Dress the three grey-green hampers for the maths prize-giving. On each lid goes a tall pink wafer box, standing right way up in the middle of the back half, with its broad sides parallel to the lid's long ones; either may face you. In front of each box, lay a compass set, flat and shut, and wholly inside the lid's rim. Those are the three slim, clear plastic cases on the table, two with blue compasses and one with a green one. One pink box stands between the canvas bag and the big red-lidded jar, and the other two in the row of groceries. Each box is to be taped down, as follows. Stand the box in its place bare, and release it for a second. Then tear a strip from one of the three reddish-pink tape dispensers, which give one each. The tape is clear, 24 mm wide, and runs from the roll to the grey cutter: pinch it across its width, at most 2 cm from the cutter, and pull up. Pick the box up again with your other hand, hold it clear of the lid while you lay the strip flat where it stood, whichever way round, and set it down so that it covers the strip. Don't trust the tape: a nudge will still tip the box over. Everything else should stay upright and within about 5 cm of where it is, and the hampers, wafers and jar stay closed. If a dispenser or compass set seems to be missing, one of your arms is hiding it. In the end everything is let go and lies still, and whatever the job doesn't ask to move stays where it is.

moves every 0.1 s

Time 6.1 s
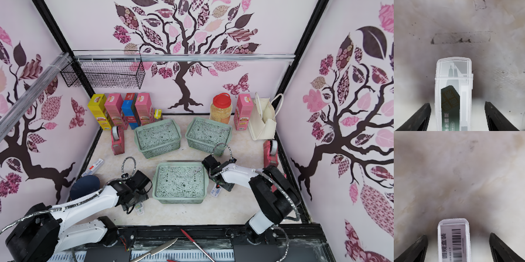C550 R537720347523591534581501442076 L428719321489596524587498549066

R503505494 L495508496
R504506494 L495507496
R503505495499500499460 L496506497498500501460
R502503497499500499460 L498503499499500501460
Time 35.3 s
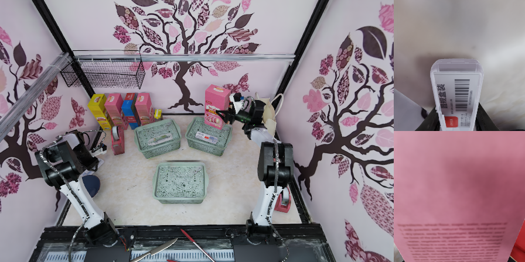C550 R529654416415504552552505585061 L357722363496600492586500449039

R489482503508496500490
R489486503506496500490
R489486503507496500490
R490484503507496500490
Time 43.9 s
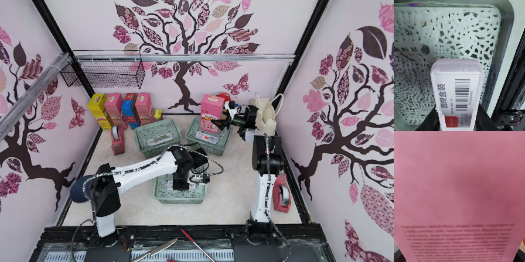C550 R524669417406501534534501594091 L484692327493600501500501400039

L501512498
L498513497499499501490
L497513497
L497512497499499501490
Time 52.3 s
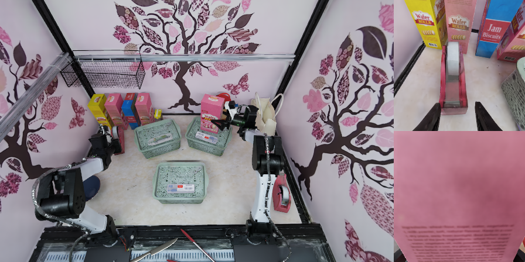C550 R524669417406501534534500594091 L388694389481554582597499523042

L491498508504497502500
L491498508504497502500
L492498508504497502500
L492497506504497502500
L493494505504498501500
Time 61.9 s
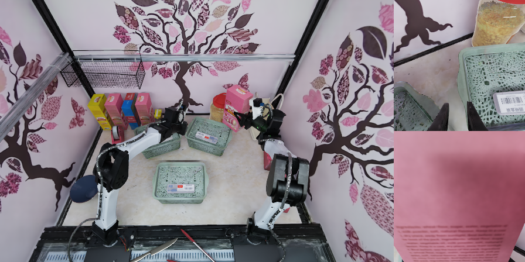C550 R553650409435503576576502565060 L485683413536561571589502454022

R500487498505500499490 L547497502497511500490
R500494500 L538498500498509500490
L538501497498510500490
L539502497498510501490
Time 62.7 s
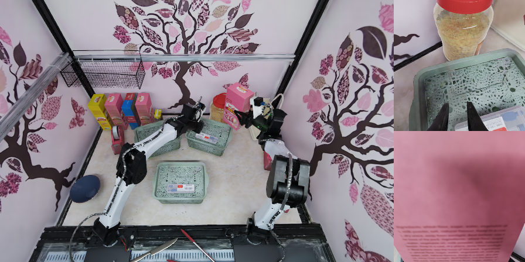C550 R553647408435500576576499565060 L509684416547562563580500440022

L540503504502508498490
L531511505502506498490
L524515502501505499490
L517515503501503499490
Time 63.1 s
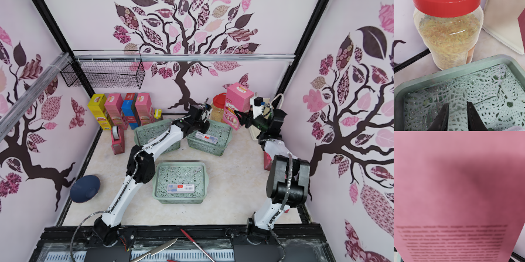C550 R553647408435500576576499565060 L517689418551561561577500437022

L514509506503502498490
L511501504503502498490
L510497504503502497490
L510494504504502497490
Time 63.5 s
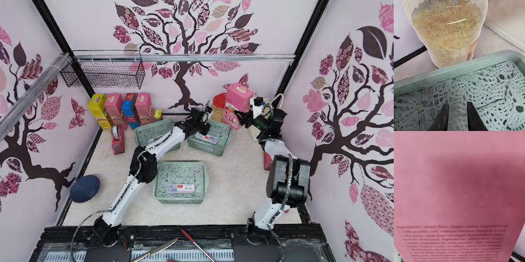C550 R553647408435500576576500565060 L518693420550561561577500437022

L509496503503502498490
L509500503503502498490
L509502503502502498490
L509503502
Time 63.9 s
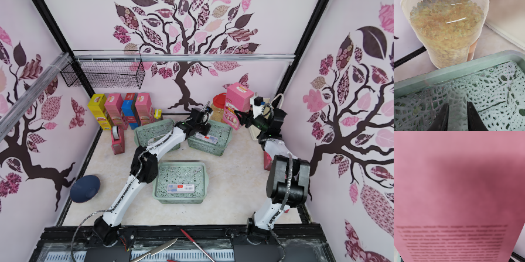C550 R553647408435500576576499565060 L518695420550561561577500437022

L509500502502502498490
L508495502503502498490
L508491501503502498490
L508490501503502498490
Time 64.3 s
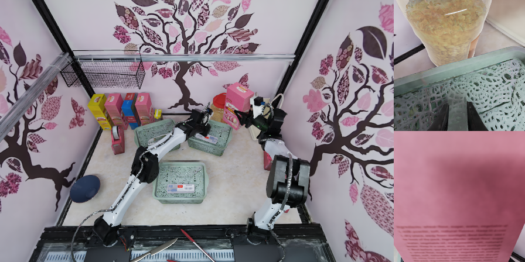C550 R553647408435500576576499565060 L518697420550562561577500437022

L508490501503502498490
L508492501503502498490
L506496499
L505499499
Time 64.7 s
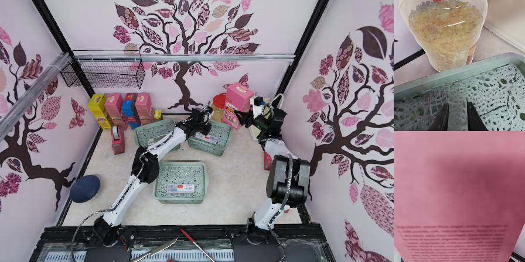C550 R553647408435500576576499565060 L519695421551560562577500436022

L504500499
L502500500
hold
hold
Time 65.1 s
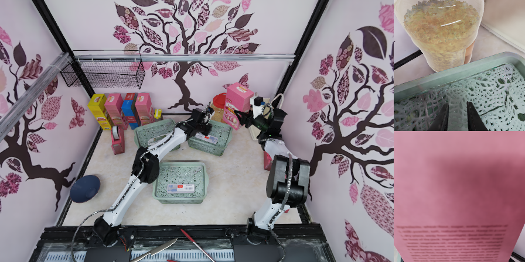C550 R553647408435500576576500565060 L520695421552559561576500435022

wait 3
L500499500500499500514
L500499500500499500514
L499499500500499500513
hold
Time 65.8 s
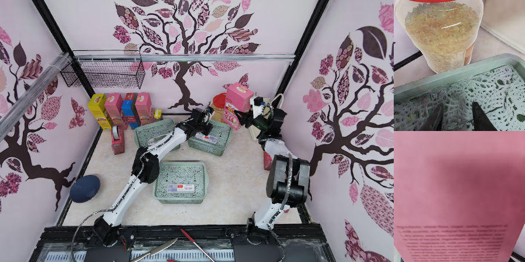C550 R553647408435500576576500565061 L520695421552559561576500435035

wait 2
L498497498
L496493496499500501500
L494485494
L492474492
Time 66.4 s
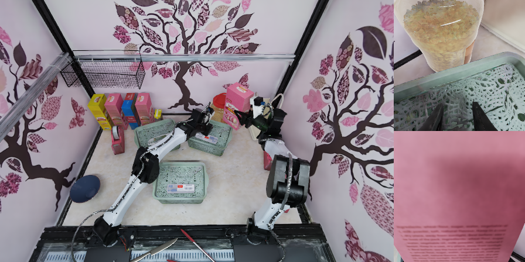C550 R553647408435500576576500565061 L520696420552560561576500435036

L488459493503498499500
L484443495506496497500
L487443497507497496500
R490501499499496500490 L481438503512494493500
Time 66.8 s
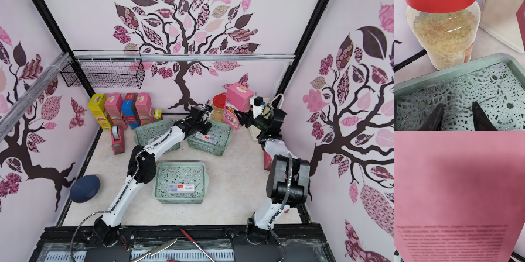C550 R553647408435500576576500565061 L518688418552559562577501436036

R480501499498491501490 L474443505515491492500
R482501499498492501490 L475457505512492494500
R474501499498489501490 L468454509515490492500
R469502499498487501490 L461451511517488490500
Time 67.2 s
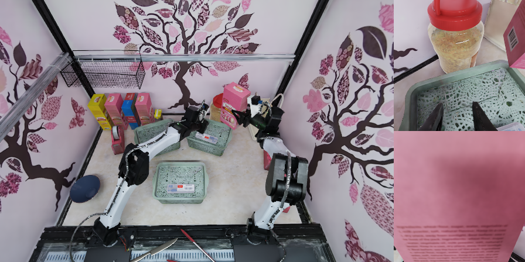C550 R548647409430501572572500570061 L512683417550552569580504440036

R468501500498486501490 L456455508516487491500
R467501502498486500490 L454450508518486490540
R468502503498487500490 L453449506520486489540
R467502505499487500490 L450453502520486489529
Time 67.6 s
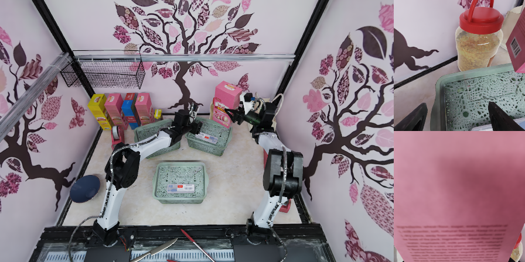C550 R539646411422501562562500578061 L499679417543542580586506450077

R475503503499490500490 L461457503517489491509
R476506505499490500490 L460458503517489491505
R478507507500491500490 L457460500517489491500
R475507511500490500490 L449464495517488491500
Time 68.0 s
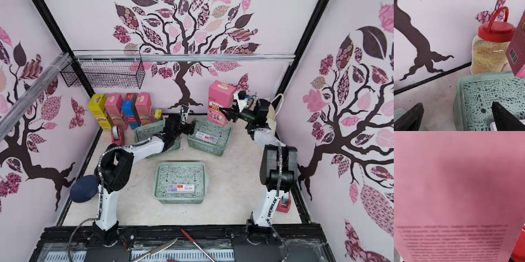C550 R532647415416500555555500584061 L488676416537531588591507459084

R479507507500492500490 L458464498515489492500
R482506505500494500490 L458463498515489492500
R485506504500495500490 L457464496516489492500
R485505506500495500490 L450468492516488492500
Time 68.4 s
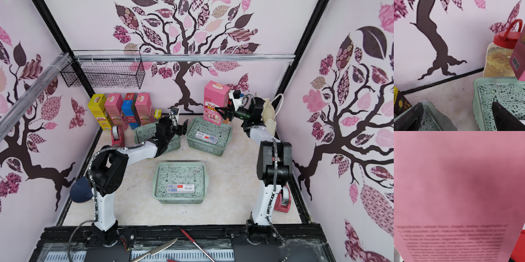C550 R528649418414500550550500586061 L476674415530520593594507468084

R488505504500496500490 L445469493517487492500
R491504500 L444469493517487492500
R495502497 L453469493516489493500
R496500497 L455469492516489493500
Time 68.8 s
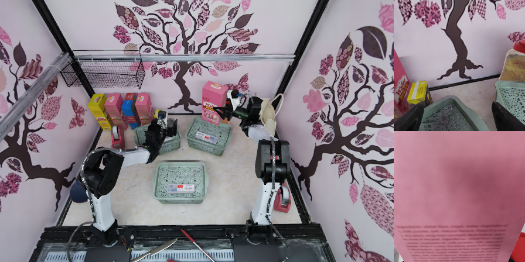C550 R526651419413500549549500587061 L462673413520509598598505479084

R496501497 L458470491515490493500
R496501497 L463473491513491494500
R496500497 L466475492512492495500
R497501498 L471476493511493496500
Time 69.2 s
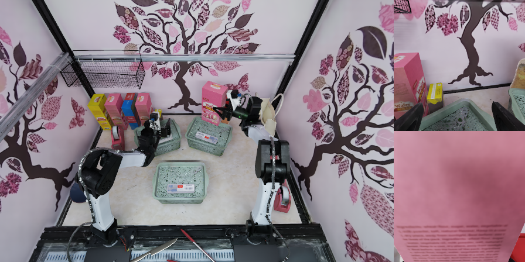C550 R525651418412500548548500588061 L453671412513500599599503487084

R498501499 L473478493509494496500
L475480493508495497500
L478483494506495497500
L481486494505496498500
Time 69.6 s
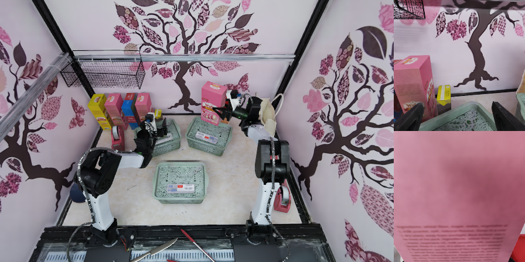C550 R525651418412500548548500588061 L448670412509495599600502491084

L483488494504496498500
L483490494503497499500
L483491495503496499500
L485490495503497499500
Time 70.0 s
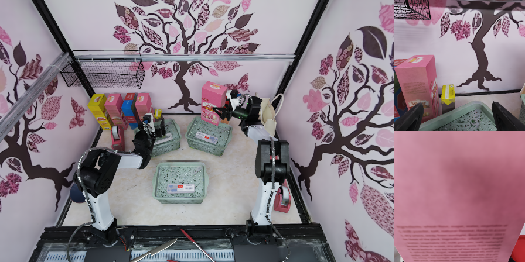C550 R525650418412500548548500588061 L445670411507494600600501493084

L488489495503497499500
L490490496502498499500
L490490496
L490490496
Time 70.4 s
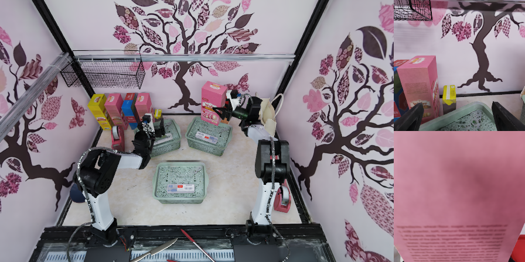C550 R525650418412500548548500588061 L444670411507494600600501493084

L491490496
L493490497
L496493498
L498498499
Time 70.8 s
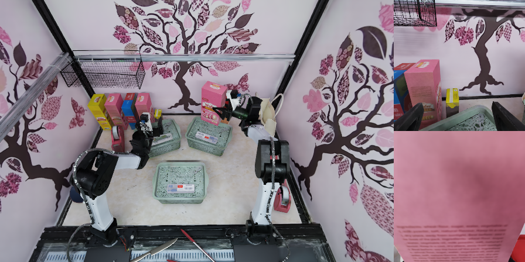C550 R525650418412500548548500588061 L442667410506492599600501494084

L499502499
L500502500
hold
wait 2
R499506498501497500490 L496511504493500501500
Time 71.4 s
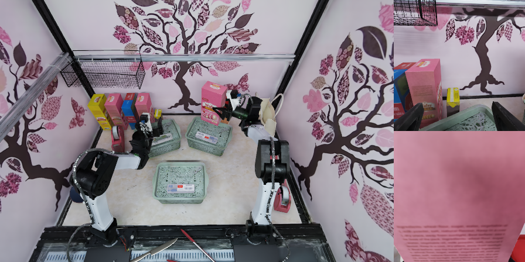C550 R525650418412500548548500588061 L442668410505493600600501495084

R498511496502495500490 L493521507485501501500
R498520496502493500490 L485525510479500501500
R499526495502492499490 L480523513476500500500
R500529496501492499490 L478518514476501500500
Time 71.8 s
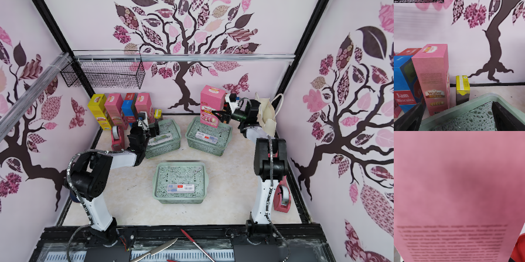C550 R524657418409500542542499591061 L435673413501510599600502498084

R501529497501492499490 L477519514474501500500
R502525497501493500490 L477519515474501499500
R503522498501494500490 L478518516474501499500
R504512498501496500490 L488516510481502499500
